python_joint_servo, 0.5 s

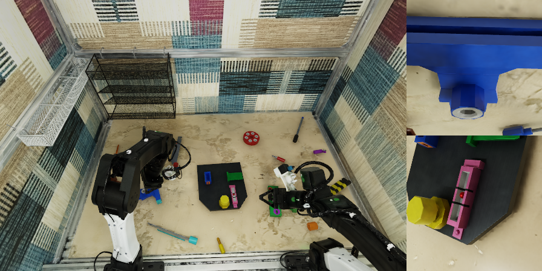R joints 13 48 25 -27 -34 17, 206 -164 113, 40 66 -64, 27 -75 -61, 53. L joints -16 108 79 -75 -22 52, 293 287 78, -14 43 -89, -95 -33 0, 58. Camera -147 70 872, 65 -2 -76, -4 -100 -1
right.servo_j([0.223, 0.834, 0.438, -0.476, -0.598, 0.298])
right.gripper.move(0.053)
left.servo_j([-0.274, 1.893, 1.376, -1.316, -0.381, 0.915])
left.gripper.move(0.058)

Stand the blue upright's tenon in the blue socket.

right.gripper.move(0.054)
left.servo_j([-0.231, 1.935, 1.253, -1.138, -0.399, 0.978])
